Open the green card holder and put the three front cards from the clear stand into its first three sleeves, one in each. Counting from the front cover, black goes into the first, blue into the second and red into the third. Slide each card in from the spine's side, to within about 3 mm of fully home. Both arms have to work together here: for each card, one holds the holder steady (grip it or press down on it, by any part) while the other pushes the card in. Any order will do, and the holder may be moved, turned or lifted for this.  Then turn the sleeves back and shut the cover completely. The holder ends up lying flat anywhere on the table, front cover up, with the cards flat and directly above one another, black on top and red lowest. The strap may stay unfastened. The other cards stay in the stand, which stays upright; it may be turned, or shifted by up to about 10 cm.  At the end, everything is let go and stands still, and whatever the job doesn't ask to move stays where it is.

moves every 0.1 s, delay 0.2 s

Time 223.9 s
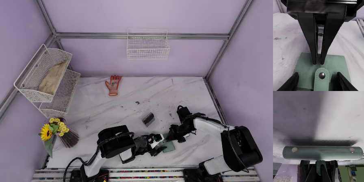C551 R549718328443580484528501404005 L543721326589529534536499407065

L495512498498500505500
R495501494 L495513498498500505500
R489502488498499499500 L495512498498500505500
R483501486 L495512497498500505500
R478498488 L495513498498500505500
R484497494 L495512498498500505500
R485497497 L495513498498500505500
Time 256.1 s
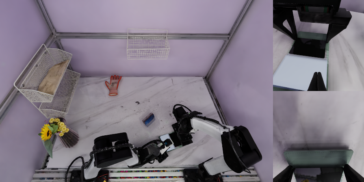C551 R570723333501600499532499405085 L550722318580544541546499411000

L497509500499500504500
L497509500499500504500
L497509500499500504500
R500499500 L497509500499500504500
L497509500499500504500
L497509500499500504500
L497509500499500504500
L497509500499500504500
L497510499499500504500
L497509499499500504500
L497510500499500504500
L497509499499500504500
L497509499499500504500
L497509500499500504500
L497509499499500504500
L497509499499500504500
L497510499499500504500
R499499500 L497509499499500504500
L497509499499500504500
L497509499499501504500
L497509499499501504500
L497509499499500504500
L497509499499500504500
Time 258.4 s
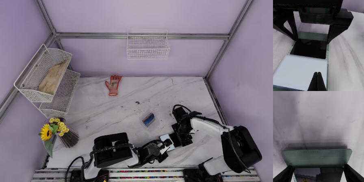C551 R570723333501600499532498405085 L550722318580544541546499411000

L497509500499500504500
L497509499499500504500
L497509499499500504500
L497509500499500504500
L497509500499500504500
L497509499499500504500
L497509499499500504500
L497509499499500504500
L497510499499500504500
R499500499 L497509499499500504500
R497500499 L497509499499500504500
R496500498 L497509499499501504500
R495500498 L497510499499501504500
R496500499 L497509499499500504500
R497500499 L497509499499500504500
L497509500499500504500
L497509500499500504500
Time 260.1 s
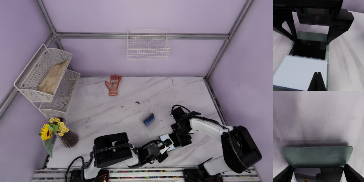C551 R569723333502600499532499405085 L550722318580544541546499411000

L497510499499500504500
L497509500499500504500
L497509500499500504500
L497509499499500504500
L497509500499500504500
L497510500499500504500
L497509500499500504500
L497509500499500504500
L497509500499500504500
R499501500499500502500 L497509500499500504500
R499502500499500503500 L497509500499500504500
R499502499498499505500 L497509499499500504500
R498503499498500506500 L497509499499500504500
R497504499498499507500 L497509500499500504500
R497504498497499508500 L497509500499500504500
R494504497497499507500 L497509499499500504500
R491503496498499506500 L497510499499500504500
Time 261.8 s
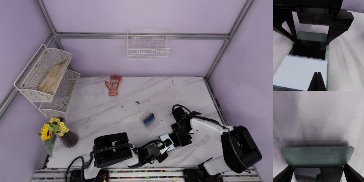C551 R568723333499600498532499405085 L550722318580544541546499411000

R488503495498500505500 L497510500499500504500
R486503494498500505500 L497510499499500504500
R484503493498500505500 L497510500499500504500
R482503492498501506500 L497509499499500504500
R484502492497501505500 L497509499499500504500
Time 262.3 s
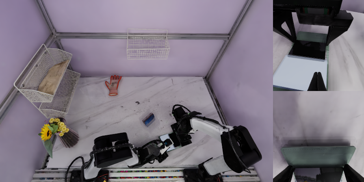C551 R567723333498600498533499406085 L550722319580544541546499411000

R483502492497501505500 L497509499499500504500
R483502492497501506500 L497509499499500504500
R481502491497501507500 L497509499499501504500
R479503491497500507500 L497509499499501504500
R477503490496500508500 L497509499499500504500
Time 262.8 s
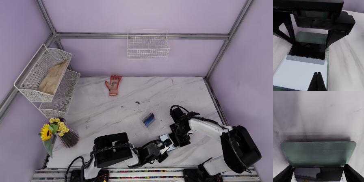C551 R566723332500600499532499405085 L550722319580544541546499411000

R475502490496500508500 L497509499499501504500
R476503490495500510500 L497509499499501504500
R476503490495500510500 L497509499499501504500
R478503490495501511500 L497509499499501504500
R480503491495500510500 L498509499499501504500
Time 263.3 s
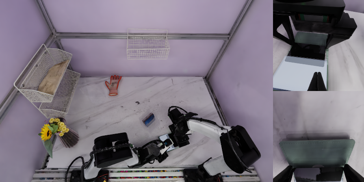C551 R565723332503600501532500405085 L550722319580544541546499411000

R480502491495500510500 L498509499499501504500
R480502491495500510500 L498509498499501504500
R480502491495500510500 L497509499499501504500
R480502491495500510500 L497509499499501504500
R480503491495500510500 L497509499499501504500
R480503491495500510500 L498509498499501504500
R480502491495500510500 L498509499499501504500
R480502491495500510500 L497509499499501504500
R480502491495500510500 L497509499499501504500
R500500500500500500500 L498509498499501504500
L498509498499501504500
L497509499499501504500
L497509499499501504500
R499501500499499503500 L497509499499501504500
R499501500498499505500 L497509499499501504500
R499502500497499507500 L497509499499501504500
R498503499496498508500 L498509499499501504500
R498503499496497509500 L497509498499501504500
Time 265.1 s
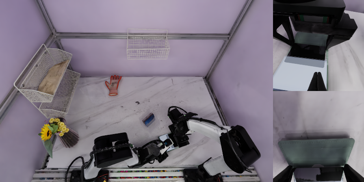C551 R565723332501600500532499405085 L550722319580544541546499411000

R498503498496497509500 L497510498499501504500
R498502498497498508500 L497510499499501504500
R498502498498498506500 L497510499499501504500
R499502498498499504500 L497510499499501504500
R499502498499499503500 L497510498499501504500
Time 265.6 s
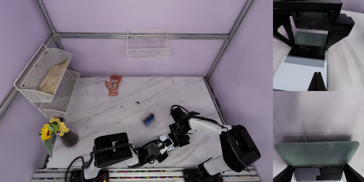C551 R565724332494600496534499406085 L550722319580544541546499411000

R499502498499499503500 L497510498499501504500
R499501497 L497509499499501504500
R499501497 L497509499499501504500
R500500497 L497509499499501504500
R500500498 L497509498499501504500
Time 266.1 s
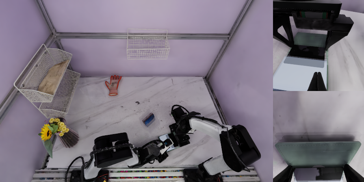C551 R564724332492600496535499406085 L550722319580544541546499411000

L497509498499501504500
L497509499499501504500
L497509499499501504500
R502500499 L497509499499501504500
R500500498 L497509499499501504500
R498499498499501500500 L497509499499501504500
R497499497 L497509498499501504500
R495499497 L497509498499501504500
R494499496 L497509499499501504500
R492499496 L497509499499501504500
R493498496 L497509499499501504500
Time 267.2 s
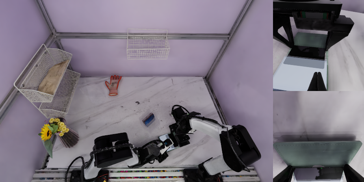C551 R564724332491599496534499406085 L550722319580544541546499411000

R495499497 L497509498499501504500
R496499498 L497509498499501504500
R497499498 L497509499499501504500
R497499498 L497509499499501504500
R497499498 L497509499499501504500
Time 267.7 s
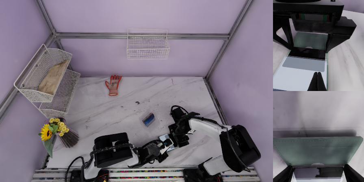C551 R563724331490599495534499406085 L550722319580544541546499411000

R498499499 L497509498499501504500
R498499499 L497509498499501504500
L497509499499501504500
L497509499499501504500
L497509499499501504500
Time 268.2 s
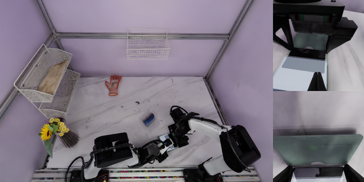C551 R562724331491599495533499406085 L550722319580544541546499411000

L497509499499501504500
L497509499499501504500
L497509498499501504500
L497509498499501504500
R499499500 L497509499499501504500
R497499499 L497509499499501504500
R496499498 L497509499499501504500
R494499498 L497509498499501504500
R493499498499500500500 L497509499499501504500
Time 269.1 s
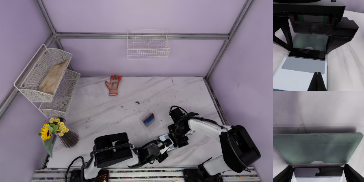C551 R562724331491600496534499406085 L550722319580544541546499411000

R493499497 L497509499499501504500
R494500498 L497509499499501504500
R494500498 L497510498499501504500
R494500498 L497510498499501504500
R494501498 L497509499499501504500
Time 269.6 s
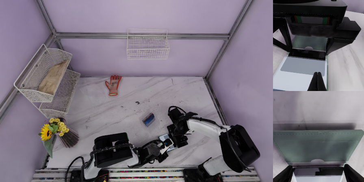C551 R561723331493600496535498406085 L550722319580544541546499411000

R494501498 L497510499499501504500
R494501498 L497510499499501504500
R495501498 L497510498499501504500
R495501498 L497510498499501504500
R496501499 L497510499499501504500
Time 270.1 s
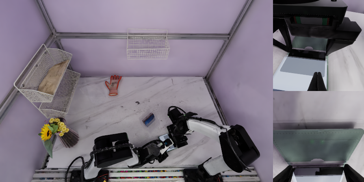C551 R561723330493600496534498406085 L550722319580544541546499411000

R496501499 L497510499499501504500
R497501499 L497510499498501504500
R497500499 L497510498499501504500
R498500499 L497510498499501504500
L497510498498501504500
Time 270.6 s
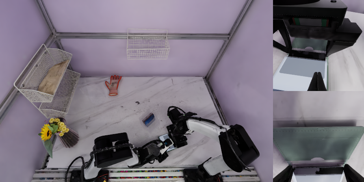C551 R560723330493600495534498406085 L550722319580544541546499411000

L497510499498501504500
L497510499499501504500
L497510498499501504500
L497510498498501504500
L497510498498501504500
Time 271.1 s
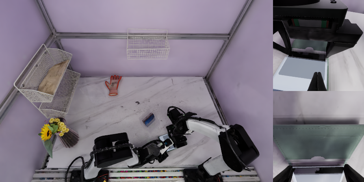C551 R560723330492599494534497406085 L550722319580544541546499411000

L497510498499501504500
R501500501501500499514 L497510498499501504500
L497510499499501504500
R505501503502500497496 L497509499499501504500
R505501506504500497492 L497509499499501504500
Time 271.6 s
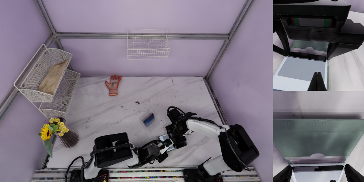C551 R558723328489599492534496406095 L550722319580544541546499411000

R505501506503499497495 L497509498499501504500
R506501504503499496500 L497509498499501504500
R506501504503499496500 L497509499499501504500
R506501504502499496500 L497509499499501504500
R506501503502500497510 L497509499499501504500
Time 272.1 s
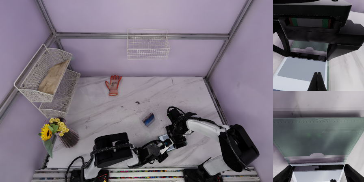C551 R558723329489599493533497406086 L550722319580544541546499411000

R505501503502500498510 L497509498499501504500
R504501503502500498506 L497509498498501504500
R503501504 L497509499498501504500
R503500503 L497509499499501504500
R502500501 L497509498499501504500
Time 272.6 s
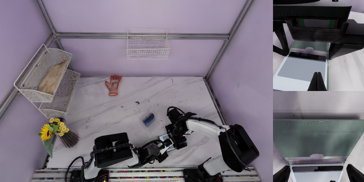C551 R559723329490599494535497406095 L550722319580544541546499411000

R501493501500499500500 L497509498498501504500
R500486501500498500500 L497509499498501504500
R496484503501484500500 L497509499499501504500
R491484505502471500500 L497509498499501504500
R488488506502461500500 L497509498498501504500
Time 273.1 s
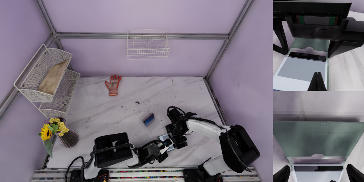C551 R559722330491599495538499407095 L550722319580544541546499411000

R487491504502455500500 L497509498498501504500
R489495503501453499500 L497509498499501504500
R490497503501452499500 L497509498499501504500
R492499503501454499495 L497509499499501504500
R493501502501455499495 L497509499498501504500
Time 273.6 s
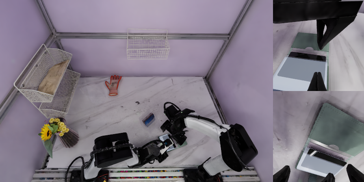C551 R554718333491600496575504434095 L550722319580544541546499411000

R494502501501456499492 L497509499499501504500
R494503502501456499494 L497509498499501504500
R494503503502457500492 L497509498498501504500
R494504503502457500494 L497509498499501504500
R493504504502457501492 L497509499499501504500
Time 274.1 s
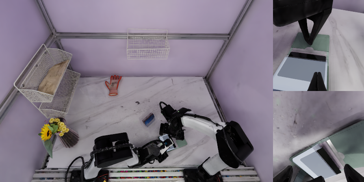C551 R552719334494600495598505481085 L550722319580544541546499411000

R491505505502457501494 L497509498499501504500
R492503505502469502500 L497509499498501504500
R492501505501480502500 L497509499498501504500
R493500505501490502500 L497509499498501504500
R493500505500494502500 L497509498499501504500
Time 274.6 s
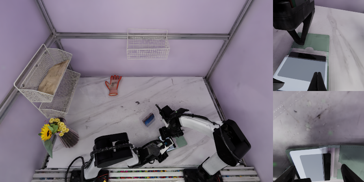C551 R552720334497600495596504529076 L550722319580544541546499411000

R493500505500497502500 L498509497499501504500
R493500504 L498509498499501504500
R494500503 L497509499498501504500
R495499501 L497509499498501504500
R496499500 L497509498499501504500
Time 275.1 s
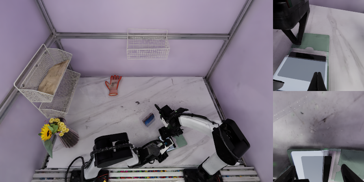C551 R551720335497600496594505534076 L550722319580544541546499411000

R498500500 L497509498499501504500
L497509498498501504500
L497509499498501504500
L497509499499501504500
L497509498499501504500
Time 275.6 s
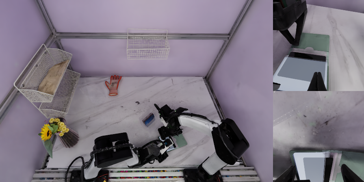C551 R550720336496600496594505534076 L550722319580544541546499411000

R498502499 L497509498498501504500
R496503498 L497509498498501504500
R495505498 L497509498498501504500
R495506497 L497509498499501504500
R498507498 L497509498499501504500
R500507498 L497509499499501504500
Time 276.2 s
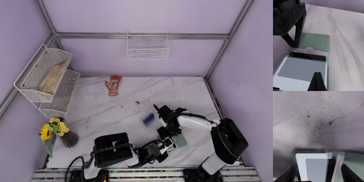C551 R549721335496600496593506535076 L550722319580544541546499411000

R502507498 L497509499498501504500
R503506496 L497509499498501504500
R503506495 L497509498499501504500
R504505495 L497509498499501504500
R504505494 L497509498499501504500
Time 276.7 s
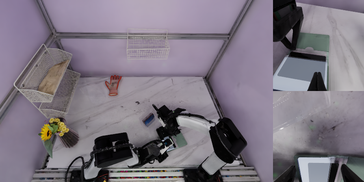C551 R548722336494600497593506535076 L550722319580544541546499411000

R504505494 L497509499498501504500
R504504495 L497509499498501504500
R502502497 L497509498498501504500
L497509498499501504500
L497509498499501504500
